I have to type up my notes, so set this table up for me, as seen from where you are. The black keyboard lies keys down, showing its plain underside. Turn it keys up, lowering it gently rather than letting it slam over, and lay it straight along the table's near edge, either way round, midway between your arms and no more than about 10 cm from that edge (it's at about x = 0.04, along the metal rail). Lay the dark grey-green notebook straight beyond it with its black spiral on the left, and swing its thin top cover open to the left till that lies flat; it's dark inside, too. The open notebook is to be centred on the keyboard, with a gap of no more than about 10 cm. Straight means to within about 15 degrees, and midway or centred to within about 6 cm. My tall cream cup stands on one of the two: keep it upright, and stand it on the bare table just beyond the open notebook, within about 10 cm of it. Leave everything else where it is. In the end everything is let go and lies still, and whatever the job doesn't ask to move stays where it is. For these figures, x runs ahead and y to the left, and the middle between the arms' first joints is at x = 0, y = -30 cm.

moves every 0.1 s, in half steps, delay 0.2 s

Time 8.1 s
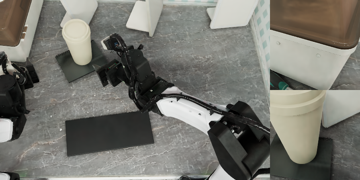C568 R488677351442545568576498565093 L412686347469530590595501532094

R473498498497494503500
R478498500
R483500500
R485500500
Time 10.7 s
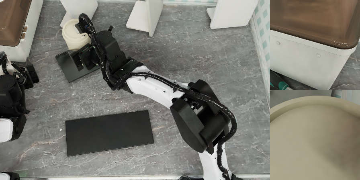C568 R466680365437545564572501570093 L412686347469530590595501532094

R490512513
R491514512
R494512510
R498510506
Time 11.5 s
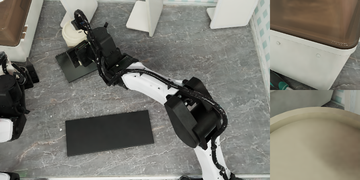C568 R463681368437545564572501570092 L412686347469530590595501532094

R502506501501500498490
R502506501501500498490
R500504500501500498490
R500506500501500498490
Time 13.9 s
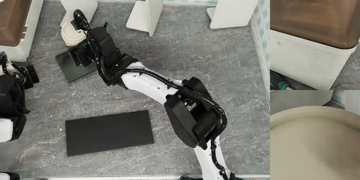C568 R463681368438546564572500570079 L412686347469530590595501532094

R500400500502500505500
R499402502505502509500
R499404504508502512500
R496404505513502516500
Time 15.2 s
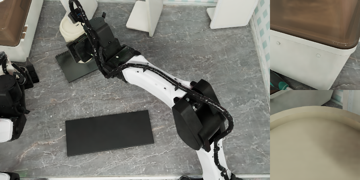C568 R463672367439550562571500570079 L412686347469530590595501532094

R499518502
R502524501
R502526501
R503526499
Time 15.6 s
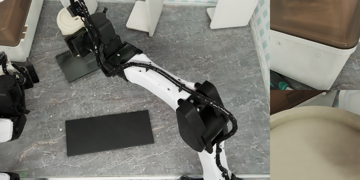C568 R462666368437544564571500570079 L412686347469530590595501532094

R503526499
R503526499495500496500
R502520501
R499516502
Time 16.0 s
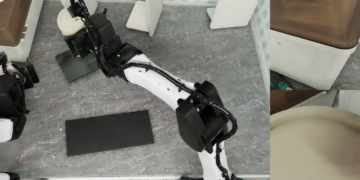C568 R463666368437544564571500570079 L412686347469530590595501532094

R500514500
R530514505496506499500
R559514513496512499500
R578512514496514499500
R595482520502518501500
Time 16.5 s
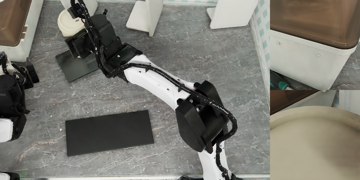C568 R463669368438546564572500570079 L412686347469530590595501532094

R596440525510518508500
R586416523515516510500
R584414522517516511500
R584430520515516510500
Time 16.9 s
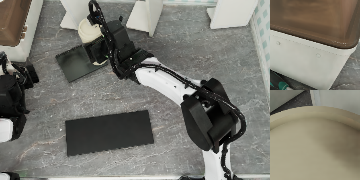C568 R478679370446553565577501563079 L412686347469530590595501532094

R585448519510516506500
R590462518509516506500
R590464518509516506500
R580464514509514504500
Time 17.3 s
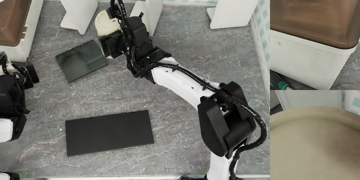C568 R491674373450550571582501557079 L412686347469530590595501532094

R562478512511512504500
R542492508511508504500
R522490504511504504500
R509498504509502504500
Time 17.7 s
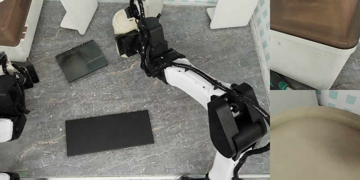C568 R504676375457550575587501550079 L412686347469530590595501532094

R504496506510500506500
R503504508511500504500
R504508506507500503500
R503512508
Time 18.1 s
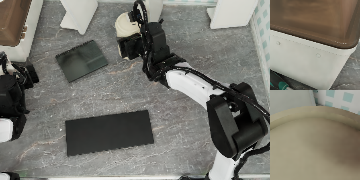C568 R506679375456548576587501549079 L412686347469530590595501532094

R503516508
R504522506
R505524504
R505524504
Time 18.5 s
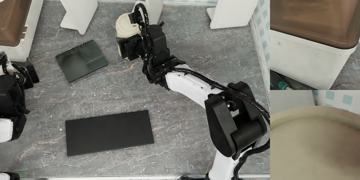C568 R506680375456545577587501549079 L412686347469530590595501532094

R505522504
R504522506
R505518504
R505514504
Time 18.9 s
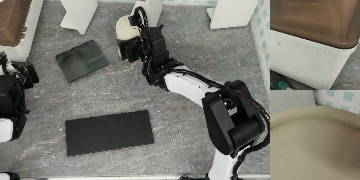C568 R506683375456546577587501549079 L412686347469530590595501532094

R505510504
R505508504
R505510504
R506510502
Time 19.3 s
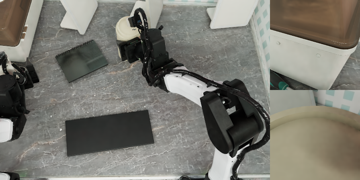C568 R506684375456545578587501549079 L412686347469530590595501532094

R506508502
R503508499
R503508499
R501508498
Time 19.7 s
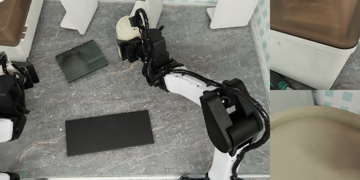C568 R506684376456544578587501549079 L412686347469530590595501532094

R501508498
R501508498
R501508498
R501508498
R501508498
R501508498
R501508498
R501508498496500499514
R501508498496500499514
R501508498496500499510
R501508496
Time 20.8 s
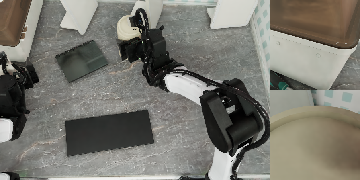C568 R506683376456544578587501549087 L412686347469530590595501532094

R501508496
R501508496
R501508496
R501508498
R501506498
hold
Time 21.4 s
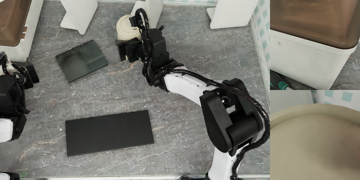C568 R506684376456544578587501549093 L412686347469530590595501532094

hold
hold
hold
hold
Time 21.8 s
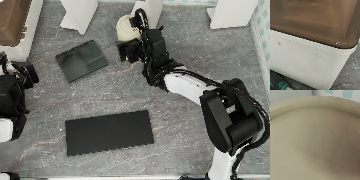C568 R506685376456546578587501549093 L412686347469530590595501532094

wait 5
R508492484 L530502490486516499491
R518490466 L561506481468532498491
R536484437 L586506472457546496486
R547468413 L600508471450554495490
R552444407509500504500 L604524466442556494486
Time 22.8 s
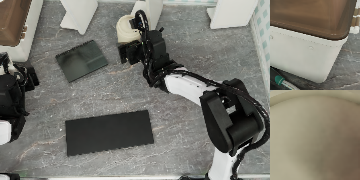C568 R508687373457548576587501549093 L415685345476536590597502525083

R549434408510500506500 L605536458436556494491
R540444400507498498500 L606538449434558493486
R531460390499498491500 L606532445435556491490
R502480370488492465489 L606526443436556488485
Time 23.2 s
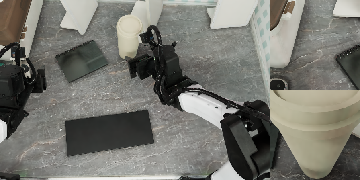C568 R516682358457548576587501549093 L430685342500557582600501499066

R478500349478486442489 L607526441434554487490
R470522337478480420485 L607528437433554484486
R481534340483482407491 L606526432434552482491
R498546347499482399487 L606520432433550480485
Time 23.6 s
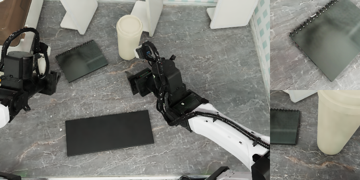C568 R511675339457555572583492556080 L446686338524576560596491473047

R509550351513480396491 L609514431433548478490
R513556363528476397488 L609510431432546477484
R514558377539474401492 L608506427430544475489
R511556390552472411489 L609504425429540474484
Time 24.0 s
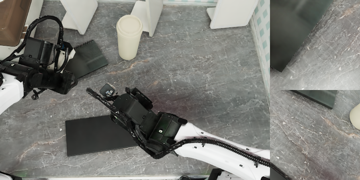C568 R502681312473571564560461570063 L462689333541587528586473457028

R505550399561468421492 L608500422427536473490
R500544408570462431489 L609496420425532473484
R497542411574460439493 L609492420423528472489
R509520450557474460500 L573486434442520479500
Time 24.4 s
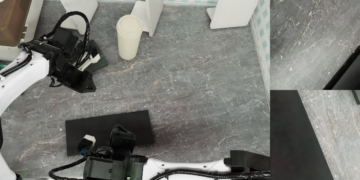C568 R497693290487566574518428567049 L479691327553584491573450454006

R518496488539490479500 L538482448460510486500
R521474517526502495500 L508478462476504490500
R522476520519504497500 L502478477485502494500
R523480513515502495500 L502482484489502496500
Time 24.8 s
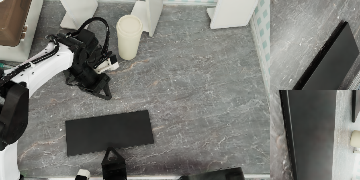C568 R494699279484552584493414551044 L491693321557575467564434460000

R522484511512502496500 L501482487491500496500
R522488511510502495500 L502488490493500497500
R517490507506502496500 L499494491494500498500
R509492504 L500496496
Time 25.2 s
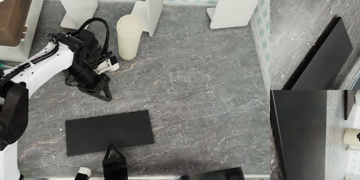C568 R495698280485547587492412547044 L491691319558573464562432462000

R504494501
hold
hold
hold
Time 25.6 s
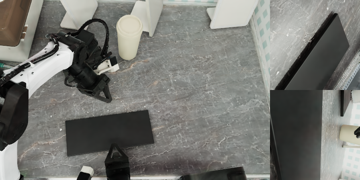C568 R497696281487545588492411545044 L491690318559572462562430464000

hold
R498516499 L500522500
R496530499 L499544497
R496542500 L500566496
R494552500 L497580490
R494546500 L500564494
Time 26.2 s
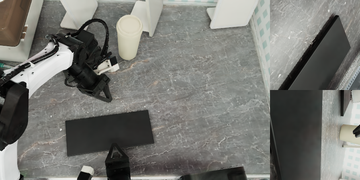C568 R497697281486545588492411545044 L491692318559572463561430463000

R494536500 L501558496
R493526497 L503550497
R494524498 L502552494
R496524499 L500548489
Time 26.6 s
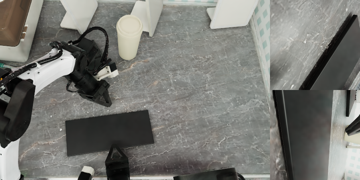C568 R497701281487545588492411545044 L491700318559572463561430463000

R498526499 L501544492
R499528497 L501538492
R499530497 L501536492
R499530497 L500536489
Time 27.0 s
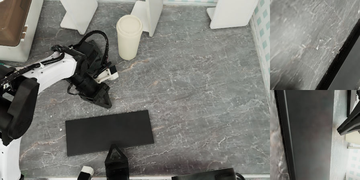C568 R496702281486545588493411545044 L491704318559572464561430462000

R499530497 L498536488
R499530497 L498536488
R499526497 L499530487
R499522497 L499524487
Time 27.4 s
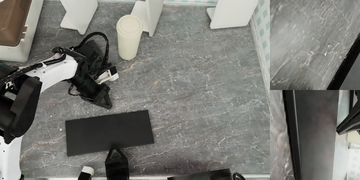C568 R496704281486545588493411545044 L491708318560572464561430462000

R499520497 L499520487
R499518497 L496520488494500504500
R499518497 L496520488494500504500
R501516498 L496520488494500504500
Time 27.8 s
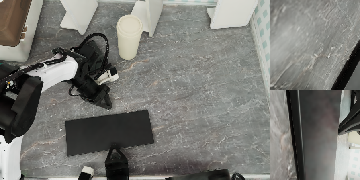C568 R496705281486545588493411545044 L492708318560571464560430462000

R501514498 L494520489496500505500
R501514496 L492520493498500506500
R501514496494500498500 L492520493499500508500
R501514496494500498500 L491520494499500508500
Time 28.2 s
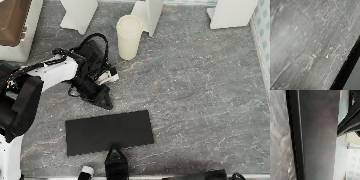C568 R496705282486543589493410543044 L492708318562570464559428463000

R501514496494500498500 L490520494498500510500
R501512496494500498500 L491518494501502509500
R501512496494500498500 L491518494501502509500
R501512496494500498500 L491518494501502509500
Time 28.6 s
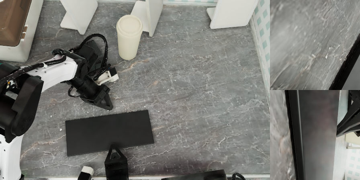C568 R496705282486542590493409542043 L492708318563569464559427465000

R501512496494500498500 L491518494501502509500
R501512496494500498500 L491518494501502509500
R501512496494500498500 L491518494501502509500
R501512496494500498500 L491518494501502509500
R501512496494500498500 L491518494501502509500
R501512496494500498500 L491518494501502509500
R501512496493500497500 L491518494501502509500
R500508506493500497500 L492508488501502509500
R499506514493500497500 L491500484501502509500
R500504517493500497500 L492496482501502509500
R501504520493500497500 L494498478501502509500
R502502518493500497500 L494498476500502511500
R501502520493498497500 L495498474501502509500
R502502516493498497500 L495498479501502509500
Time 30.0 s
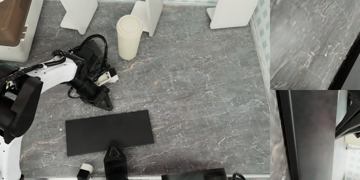C568 R495705284487542590494409542043 L492708317563569464559427465000

R502500518494498498500 L496496477501502509500
R502500522494500498500 L496496477501502509500
R503500520495502496500 L495496479502504507500
R505500515495502496500 L494496483502504507500
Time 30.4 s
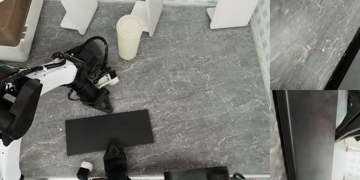C568 R495705286486543589493410542043 L492708315563569464559428465000

R506500513 L494496483499504508500
R506500513 L494496483499504508500
R506500513 L496496483499504508500
R505500515 L494496483499504508500
R506500513 L494496483499504508500
R506500513 L494498483500504506500
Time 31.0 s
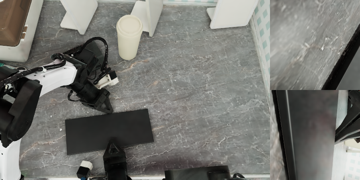C568 R495705286485543589492410542043 L492708314563569464560428465000

R506500513 L496496483500502506500
R506500513 L496498483498502506500
R506500513 L495498485494502504500
R506500513 L493498484492500503500
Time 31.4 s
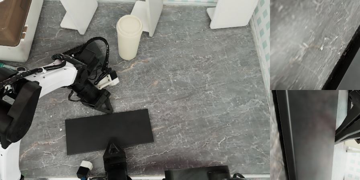C568 R495705286485543589492410542043 L492708314561571466561430462000

R506500513 L495498485492500503500
R505500515 L495498485492500503500
R507494516 L495498485493500502500
R506488517 L495498485493500502500
R505482519 L495498485492500503500
R505476521 L495498485492500503500
R505468521 L495498485492500503500
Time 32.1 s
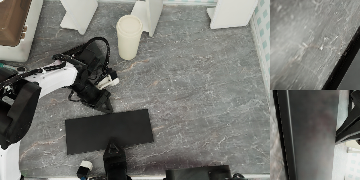C568 R495705286485544588492410544043 L492708314561572466561431462000

R504460523 L495498485492500503500
R504460523 L495498485492500503500
R503460520506504500500 L495498485493500502500
R503460520510504502500 L495498485492500503500
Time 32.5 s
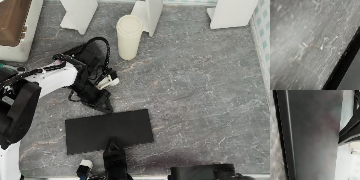C568 R494706286485549586491413548043 L492708314560572466561431462000

R503460520510504502500 L495498485492500503500
R503460520510504502500 L495498485493500502500
R503460520510504502500 L495498485493500502500
R503460520512506503500 L495498485493500502500
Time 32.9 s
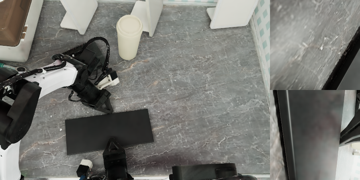C568 R494706287485550585490414549043 L492708314560572466561431462000

R502462518514506503500 L495498485493500502500
R499468514515504506500 L495498485493500502500
R495470513512504507500 L495498485493500502500
R494470510512504507500 L495498485493500502500
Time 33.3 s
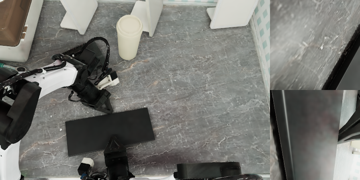C568 R496705288487551585488414550044 L492708314560572466561431462000

R494474510512504509500 L494498487493500502500
R493480508510504508500 L496498488493500502500
R492488503506502507500 L498498488493500502500
R490496498502500507500 L498498488494500500500
